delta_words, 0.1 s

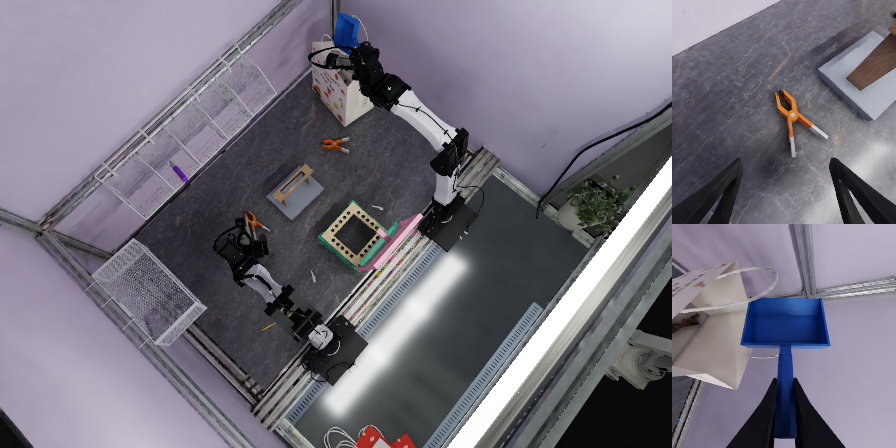R 83 1115 859, -9 34 94, 14 -93 35, 15. L -289 1426 345, -9 73 67, 99 -1 13, 84. Camera 1498, 0 96 27, 100 0 0

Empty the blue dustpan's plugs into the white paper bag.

R left 4 down 1 away 9 tipnear 5 cw 3 tipleft 17 close 15 L right 0 tipaway 0 close 1
